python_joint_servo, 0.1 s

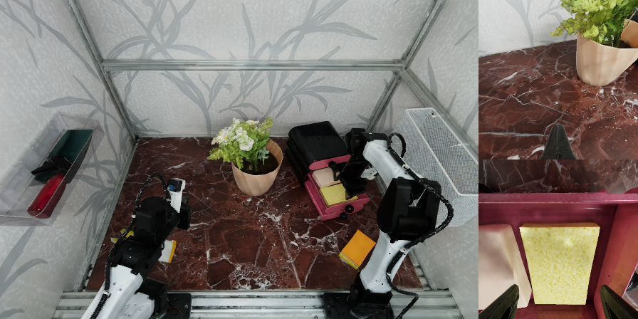R joints -3 111 94 -74 0 71, 363 -325 124, -1 1 -100, -97 -25 0, 81. L joints -15 36 28 -17 2 0, 264 224 208, 86 -27 -43, -30 -95 1, 0. Camera -131 57 882, 64 0 -77, 0 -100 0
right.servo_j([-0.055, 1.935, 1.642, -1.292, -0.008, 1.247])
right.gripper.move(0.081)
left.servo_j([-0.265, 0.636, 0.488, -0.302, 0.029, 0.001])
left.gripper.move(0.000)

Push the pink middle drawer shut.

right.servo_j([-0.078, 1.793, 1.591, -1.316, -0.024, 1.216])
right.gripper.move(0.082)
